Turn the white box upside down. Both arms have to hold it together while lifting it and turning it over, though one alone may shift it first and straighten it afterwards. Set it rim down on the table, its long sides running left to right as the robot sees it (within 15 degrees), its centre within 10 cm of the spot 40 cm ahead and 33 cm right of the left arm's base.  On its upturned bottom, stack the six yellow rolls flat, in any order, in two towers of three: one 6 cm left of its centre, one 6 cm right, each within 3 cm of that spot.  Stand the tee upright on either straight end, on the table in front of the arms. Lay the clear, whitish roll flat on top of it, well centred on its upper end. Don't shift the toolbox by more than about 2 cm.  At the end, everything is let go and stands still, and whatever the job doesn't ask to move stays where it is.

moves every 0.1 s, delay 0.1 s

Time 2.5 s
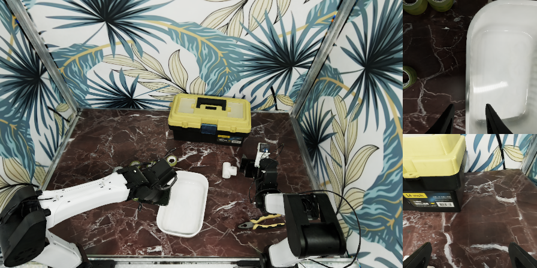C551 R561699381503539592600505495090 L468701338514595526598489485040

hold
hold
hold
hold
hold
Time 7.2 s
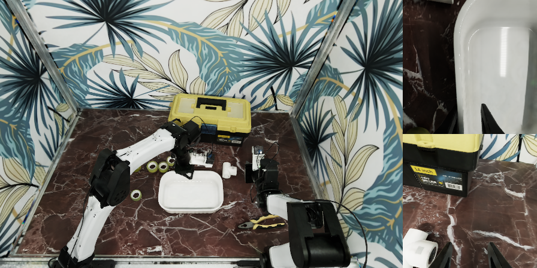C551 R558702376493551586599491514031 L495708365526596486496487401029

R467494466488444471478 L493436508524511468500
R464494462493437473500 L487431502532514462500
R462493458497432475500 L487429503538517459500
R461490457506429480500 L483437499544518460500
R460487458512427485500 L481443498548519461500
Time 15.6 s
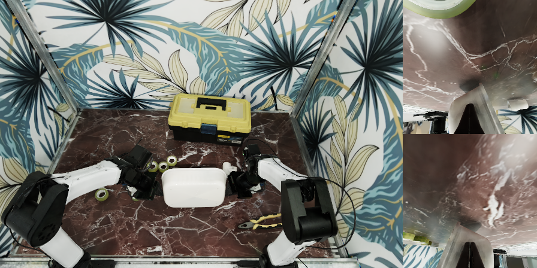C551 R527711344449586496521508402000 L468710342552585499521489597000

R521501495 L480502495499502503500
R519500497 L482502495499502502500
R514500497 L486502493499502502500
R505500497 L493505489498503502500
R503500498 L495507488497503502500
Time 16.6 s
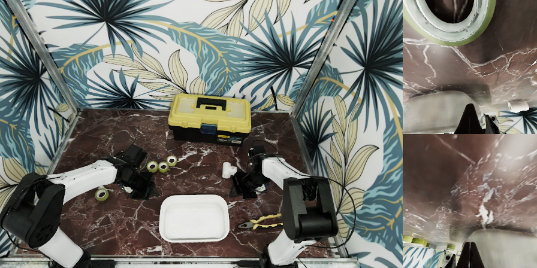C551 R532711343450586494522507403000 L463711341551586498523490597000

hold
hold
hold
hold
hold
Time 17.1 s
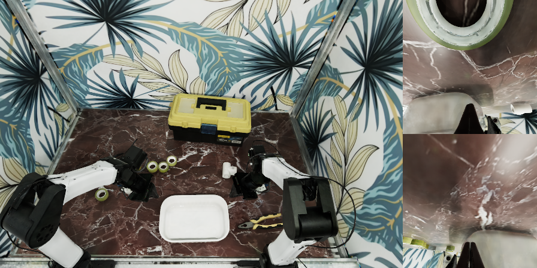C551 R533711343451587494523506403000 L463711340550587496523491597000

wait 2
L493491493503512507540
L486483484505525513540
L488471480512542517524
L491464479518554519500
L496468476520560520500
L497474475520561520500
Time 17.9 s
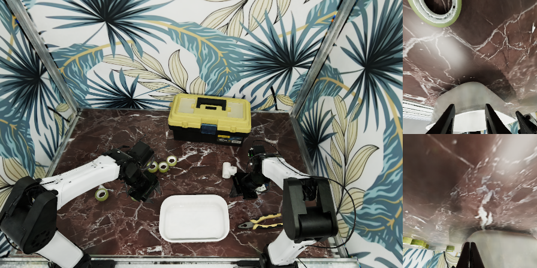C551 R533711343451587494523506403000 L463702336535593492561483577039

L501483474518555518500
L505488475516549515500
L507496475513540512500
L507501476511533509500
L503509484508520506500
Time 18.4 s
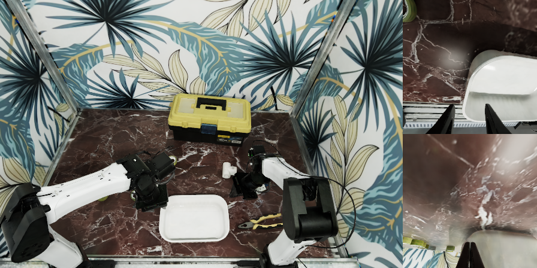C551 R533711343451587494523506403000 L468696324514599495597487518039

L499516492505510504500
L497514500503503503500
L499508505503501501500
L501503507503500500500
L501503505
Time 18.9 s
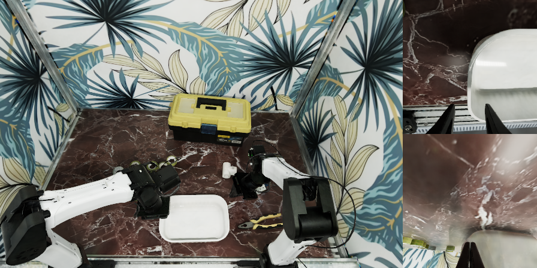C551 R533711343451587494523506403000 L468699319510599497599491504039

L500504504
L500503504
L499503503
L499503502
L499503501
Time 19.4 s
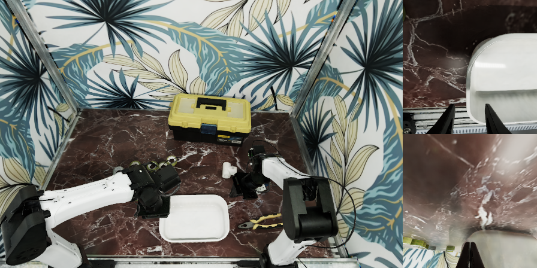C551 R533711343451587494523506403000 L468699320510600499599490504039

L499502501
hold
hold
L505512504501500498495
L511523509503500496495
L509531506502500498491
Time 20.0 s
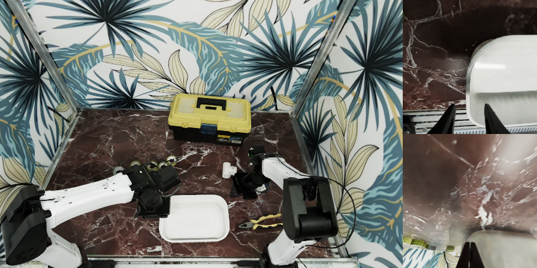C551 R533711343451587494523506403000 L468701321510599500599490504036

L506532504501500499491
L503521502500500499491
L502512501500500500491
L502504502500500499491
L501502501500499500491
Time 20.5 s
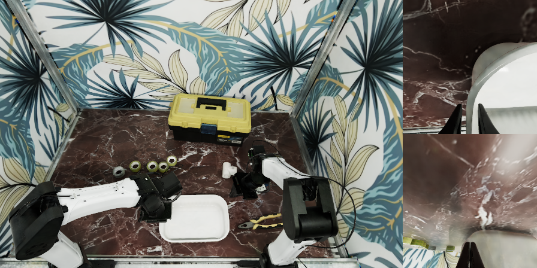C551 R533711343451587494523506403000 L469711321509600499600491504020

L500502500500499500491
L500502500499499501493
L498502511499501501495
L496501522499504501495
L494499541500503500495
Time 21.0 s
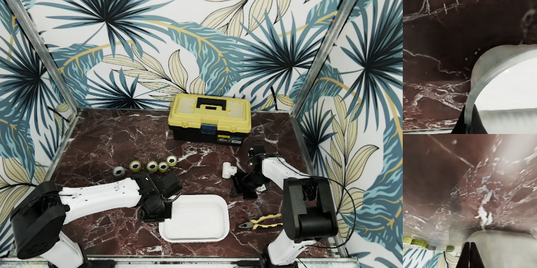C551 R533711343451587494523506403000 L469712322509600499600491503003

L493497554
L491499552
L491498543
L494498523499503502505
L495498509499503502500
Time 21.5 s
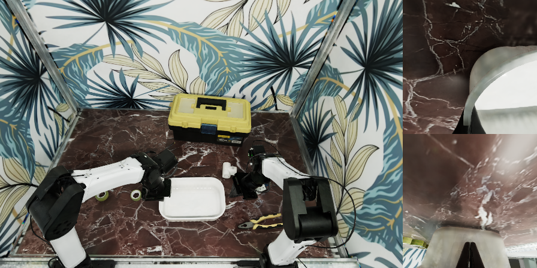C551 R533711343451587494523506403000 L467712341511599500599489502002

L497498502
L497499500
L497499500
L497499500
L498499500
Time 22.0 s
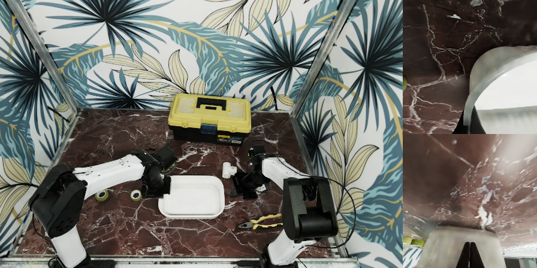C551 R533711343451587494523506403000 L466712342511599500599489501002

L498499499
L498500499
L498500498
L499501499
L499501499
L499501499
L499501499
L499501499
L499501499
L499501499
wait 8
R498498502513484504500 L497482495498505500528
R496496504525467508500 L495463491497509500528
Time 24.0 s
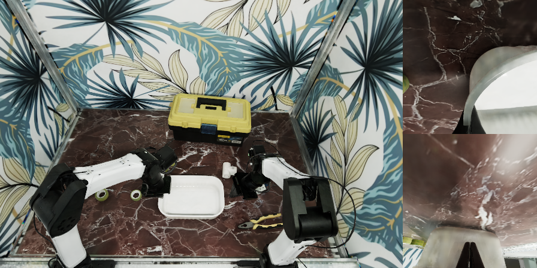C551 R533711343451587494524507403000 L466711342509600498600491500007

R495496503537453510500 L503452500506528487517
R496496500544446511500 L514447510516545474500
R497495498548444510500 L515455512523551469500
R496494499550444509500 L517466511526551469500
R495494501552444508500 L520477511530552471500
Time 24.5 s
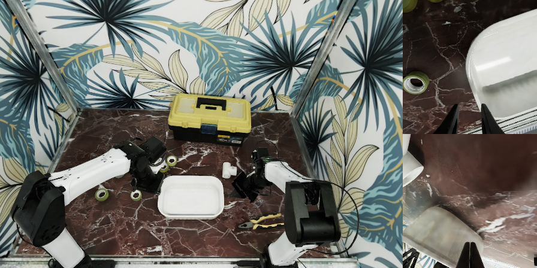C551 R532711343443582500565546439000 L462699342520598498592481466029

R495495500553445507500 L523481514535553471500
R496495500554447505500 L523480517544557470500
R496495500556448504500 L524476519553561469500
R495494501557449503500 L523475520561561471500
R495493501558449503500 L523474520566560473500
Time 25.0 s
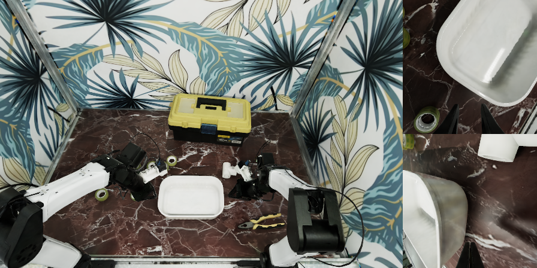C551 R532711342435576507576564512000 L461701342542590505556478420029

R495493501559450501500 L522474519570557477500
R495493501560452500500 L521472519573554479500
R495493500561453499500 L517478515567546482500
R494493500562454499500 L513484511559538485500
R495493499562456497500 L512488508548529488500
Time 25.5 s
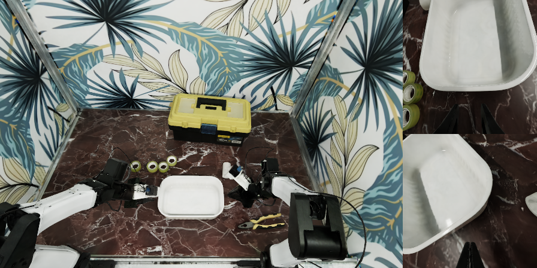C551 R532711344429568515547530583000 L461706342566572519498527404029

R494493498562457497500 L512490507538523489500
R495494497556463497500 L513490509529516490500
R495495496549469497500 L513490510522511490500
R496497494540475498500 L513483510518508490500
R496496494534479498500 L513479510516507490500
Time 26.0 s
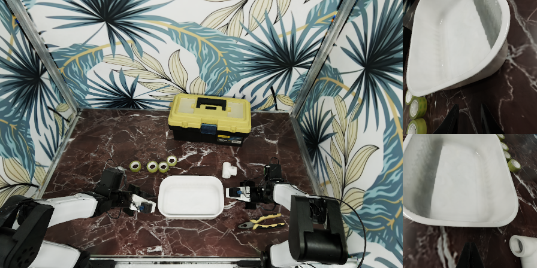C551 R531711345423559522498463593000 L460713341574564523479554418029

R496497495527484499500 L512476509514506491500
R495498494521487500500 L511478506512506491500
R496498495514492501500 L510479505511505492500
R496497496509495502500 L510479505510505492500
R497497495505497502500 L509481505510505493500
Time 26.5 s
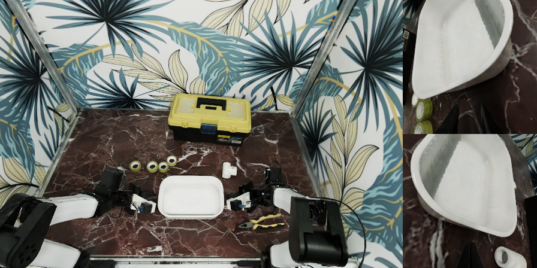C551 R530710345421556525482440578000 L461712342576561525479559422029

R497497494503498502500 L508483505508504494500
R497498494502498502500 L505487505507502495500
R497498494501499503500 L503491504504501497500
R498499495 L501496502
R498499497
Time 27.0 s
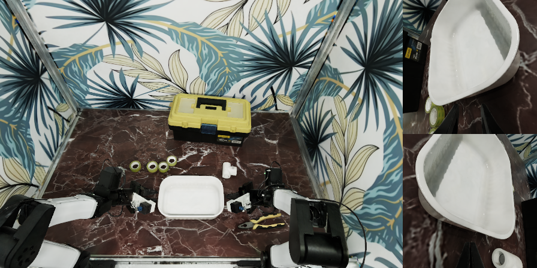C551 R530710344420555525481437575000 L464708343580554526479565427029

hold
hold
hold
hold
hold
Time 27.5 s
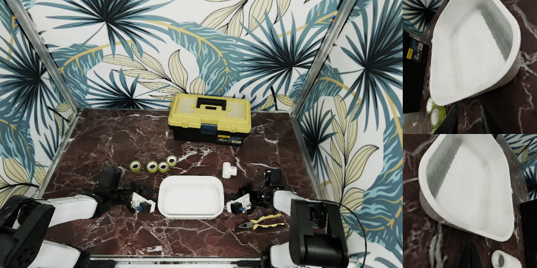C551 R529710343419553525481436575000 L464707343581553526480566428029

R496504504502500499500 L504503502501498500471
R491507508504500499500 L509505503502497499471
R485504503502499502500 L516502500502500498489
R480500497499497505500 L520499496500503496500
R478492489497494509500 L523489493501507493500
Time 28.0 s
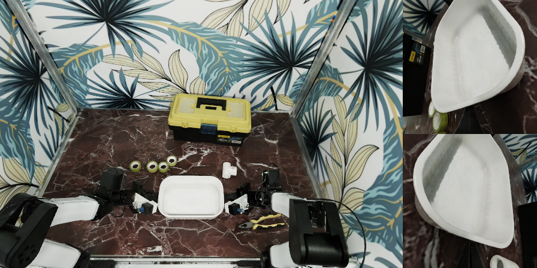C551 R527710344418551526482434572000 L466707343582551527480568429000

R474485482496490514500 L527479489503512489500
R476482480494489514500 L525478486500513489500
R478479478492489514500 L523476485497512489500
R478471478484492517500 L522469483489510485500
R479463479478494521500 L521462482482509482500
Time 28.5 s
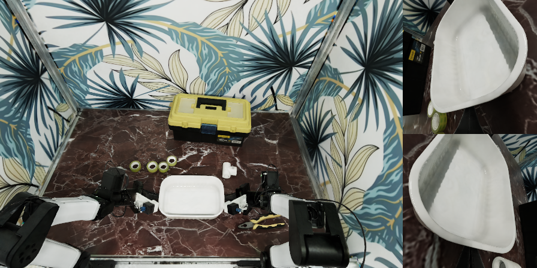C551 R526710343418551526484436576000 L467707343581552527482566427000

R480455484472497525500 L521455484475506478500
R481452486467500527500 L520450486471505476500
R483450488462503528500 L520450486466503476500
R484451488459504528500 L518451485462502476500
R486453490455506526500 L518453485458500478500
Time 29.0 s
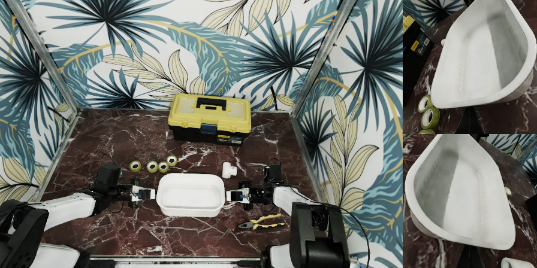C551 R525701342412544518499461592000 L467699343587545521500542409000

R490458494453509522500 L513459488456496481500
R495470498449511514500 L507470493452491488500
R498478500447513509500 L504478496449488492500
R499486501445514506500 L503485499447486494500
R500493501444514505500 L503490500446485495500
